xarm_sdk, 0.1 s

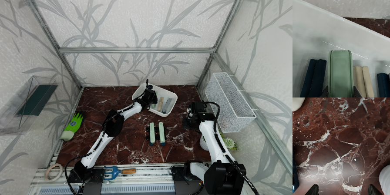R 251 -326 154, 32 -3 -95, -9 -100 0, 58. L 559 -130 68, 73 -43 -54, -28 -90 33, 26. Camera -108 -38 891, 63 -2 -78, -2 -100 1
right.set_servo_cartesian([251.2, -326.0, 154.4, -179.7, -18.9, -5.4])
right.set_gripper_position(522)
left.set_servo_cartesian([559.3, -129.5, 67.8, 148.3, -50.6, 8.1])
left.set_gripper_position(231)

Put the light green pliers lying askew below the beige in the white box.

right.set_servo_cartesian([251.2, -326.2, 154.6, -179.7, -18.9, -5.4])
right.set_gripper_position(518)
left.set_servo_cartesian([558.5, -129.8, 63.8, 148.2, -50.4, 7.8])
left.set_gripper_position(0)
